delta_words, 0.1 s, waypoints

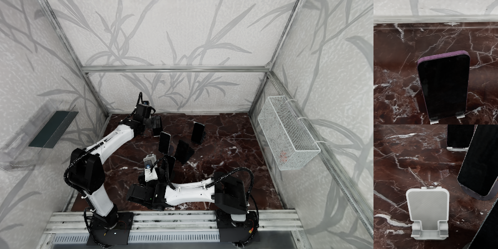R -169 721 309, -23 45 86, 97 2 25, 71. L -219 679 605, 0 65 76, 100 0 0, 93. Camera 890, 0 76 64, 100 0 0

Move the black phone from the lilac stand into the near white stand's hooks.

R down 17 away 1 cw 1 tipright 1 close 15 L left 11 up 8 tipaway 2 ccw 2 open 1
